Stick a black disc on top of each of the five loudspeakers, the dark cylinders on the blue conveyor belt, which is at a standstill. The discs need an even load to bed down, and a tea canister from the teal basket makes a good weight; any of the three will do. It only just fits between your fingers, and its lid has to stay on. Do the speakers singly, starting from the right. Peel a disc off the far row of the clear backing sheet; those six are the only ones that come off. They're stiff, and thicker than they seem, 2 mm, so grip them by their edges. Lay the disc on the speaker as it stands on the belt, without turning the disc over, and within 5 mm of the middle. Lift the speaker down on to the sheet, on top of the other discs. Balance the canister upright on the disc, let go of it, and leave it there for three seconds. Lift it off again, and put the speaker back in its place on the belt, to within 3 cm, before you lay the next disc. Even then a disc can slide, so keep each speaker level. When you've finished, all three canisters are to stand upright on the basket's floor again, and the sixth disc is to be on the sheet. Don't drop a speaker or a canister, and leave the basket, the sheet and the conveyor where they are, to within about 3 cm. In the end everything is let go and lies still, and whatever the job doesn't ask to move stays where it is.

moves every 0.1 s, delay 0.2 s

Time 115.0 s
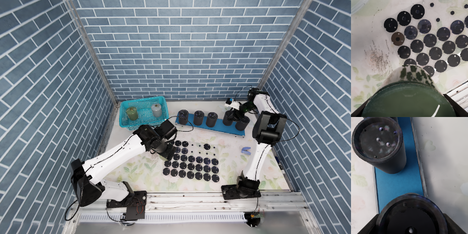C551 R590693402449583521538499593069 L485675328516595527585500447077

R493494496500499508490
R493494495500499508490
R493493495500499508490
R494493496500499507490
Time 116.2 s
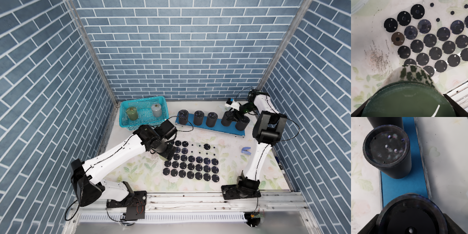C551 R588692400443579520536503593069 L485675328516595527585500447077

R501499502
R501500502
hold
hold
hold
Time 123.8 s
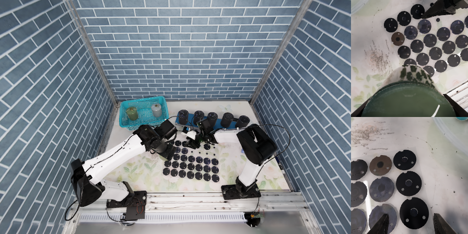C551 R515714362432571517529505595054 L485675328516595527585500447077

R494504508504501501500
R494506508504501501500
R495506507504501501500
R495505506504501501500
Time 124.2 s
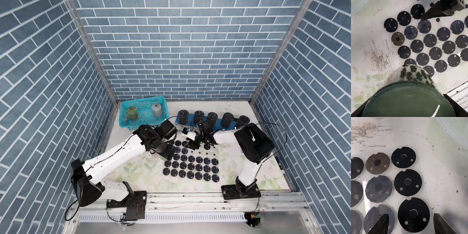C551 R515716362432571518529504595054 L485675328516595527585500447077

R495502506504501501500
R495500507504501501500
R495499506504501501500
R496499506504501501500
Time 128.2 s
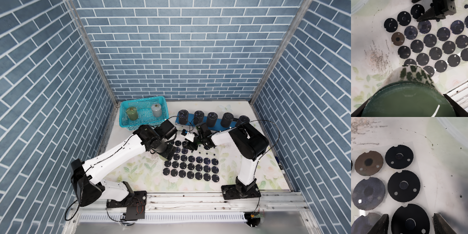C551 R513720364431569521530501595046 L485675328516595527585500447077

R501501499499500500494
R501501499499500500494
R501501499499500500494
R499490501502500501504
R498480503504500503500
R499466505506500504500
R500452508507500505500
R501445509506500504500
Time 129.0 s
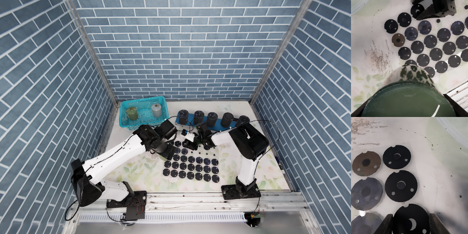C551 R513719363431569521530501595044 L485675328516595527585500447077

R503446510504500503500
R505449510502499501500
R506451507
R507452504500497500500
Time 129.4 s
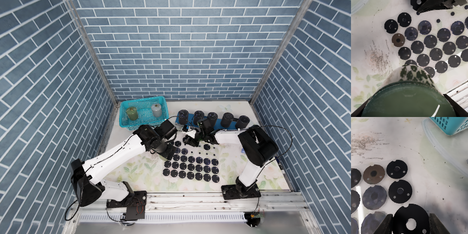C551 R514706366430567525532498595044 L485675328516595527585500447077

R508452503499497500500
R511452505499497500500
R514453506500497500500
R519455508500497500500
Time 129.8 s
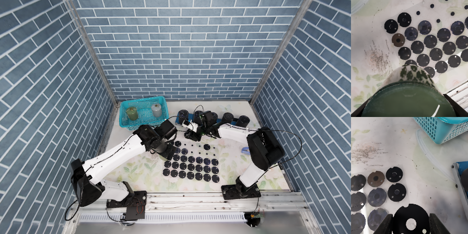C551 R517695369432569523533501595044 L485675328516595527585500447077

R523457510500496501500
R528461514501496501500
R531467516501495501500
R524477511501494501500
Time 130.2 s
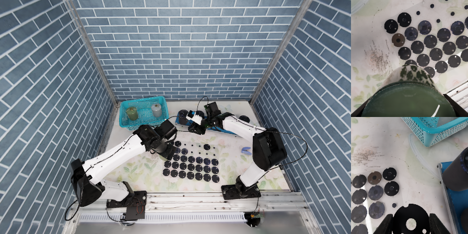C551 R525685375433570523534502594044 L485675328516595527585500447077

R524486512500494501500
R526492514500493501500
R530491520501494501500
R521489514502495502500
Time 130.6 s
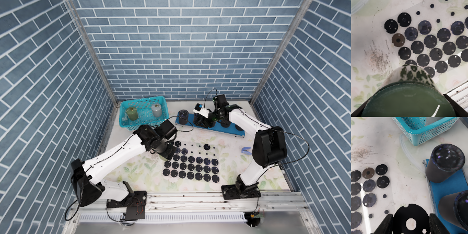C551 R534681381433571522534503594044 L485675328516595527585500447077

R519489513503494502500
R521489514502494503500
R526490522503494503500
R522491516503495503500
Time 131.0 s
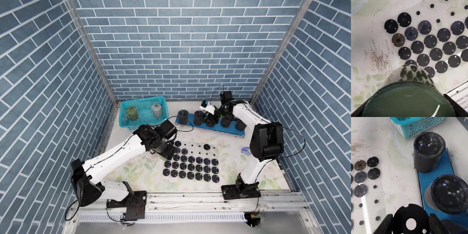C551 R543681387433571521533503594044 L485675328516595527585500447077

R521492514502495502500
R521491514502494502500
R523490519503494503500
R520492513502496503500
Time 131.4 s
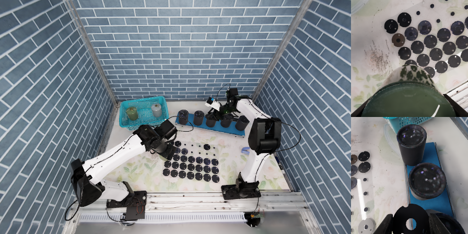C551 R552682395433571521532503595044 L485675328516595527585500447077

R514499506501496503500
R507502502501495503500
R504504504502495503500
R504503505502496503500
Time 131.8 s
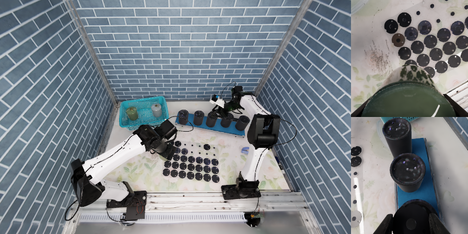C551 R559684400433571520532503595044 L485675328516595527585500447077

R505500505503497503500
R503495505504497503500
R501495504504497503500
R499496503504497503500
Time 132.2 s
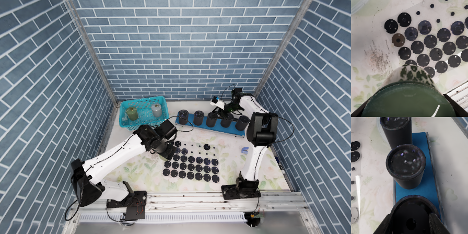C551 R561688401432571519531504595044 L485675329516595527585500447077

R498498503504498503500
R498500502503498503500
R498501501502498503500
R498499501502498503500
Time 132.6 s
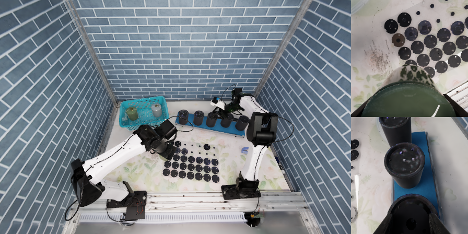C551 R561689401432571519530503595044 L485675329516595527585500447077

R498498500502498503500
R498497500501498503500
R498497499501498503500
R498496499501498503500
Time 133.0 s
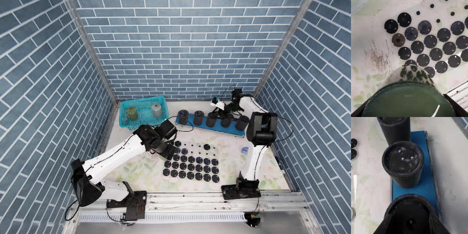C551 R561690401432571519530503595044 L485675329516595527585500447077

R498495499502498503500
R499495500501499502500
R500496500
R500497500
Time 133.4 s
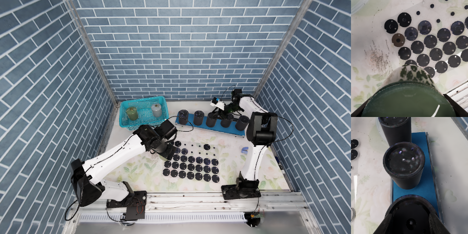C551 R561690401431570519529502596044 L485675329516595527585500447077

R500498500
R500498500
hold
hold
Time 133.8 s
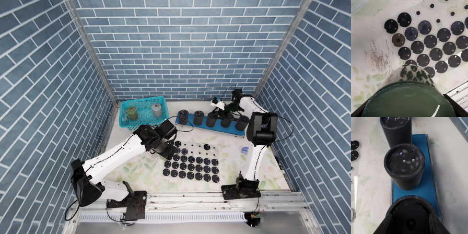C551 R561690401430569519528502596044 L485675329516595527585500447077

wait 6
R500499501501500500540
R500499501501500500540
R500499500500500500524
hold
hold
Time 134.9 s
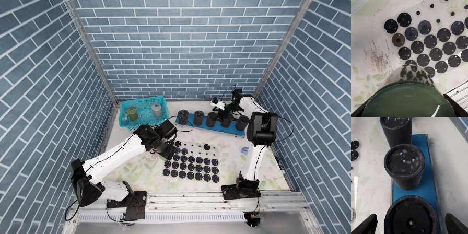C551 R561690401430569519528502596083 L485675329516595527585500447077

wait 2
R500502500500500498500
R500506500499500495500
R501509500498500493500
R501512501498500491500
R501512500498500492500
R499515499497500492500
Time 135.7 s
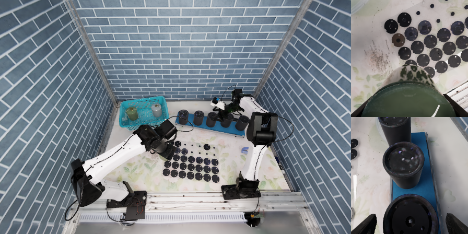C551 R562690402432571520529501596084 L485675329516595527585500447077

R499517499496500491500
R500517499496500492500
R500517499496500492500
R500518499495501492500
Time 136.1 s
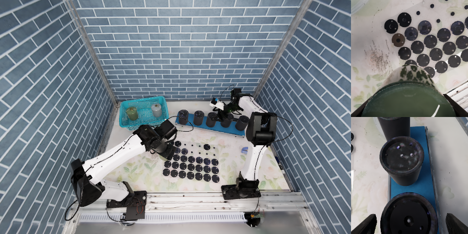C551 R562691402437575519528499596084 L485675329516595527585500447077

R500516499495501494500
R499514499496500495500
R500512499496500496500
R500512499497500497500
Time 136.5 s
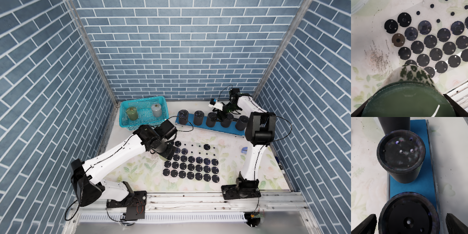C551 R562693402440578518528499596084 L485675329516595527585500447077

R499511499497500497500
R499512498497500497500
R499511498497500498500
R499507499
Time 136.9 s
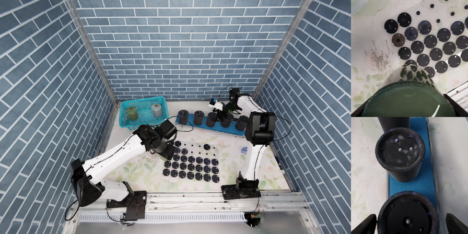C551 R562694402441579518528500596084 L485675329516595527585500447077

R500504499
hold
hold
hold
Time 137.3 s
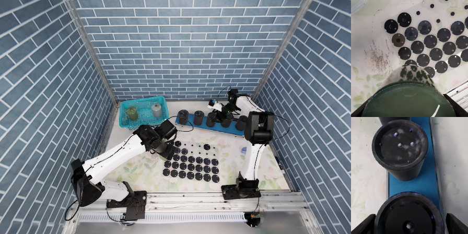C551 R562696402442580516528501596084 L485675329516595527585500447077

R500500499500500500474
R500500499500500500474
R500500500500500500486
R500500500500500500489
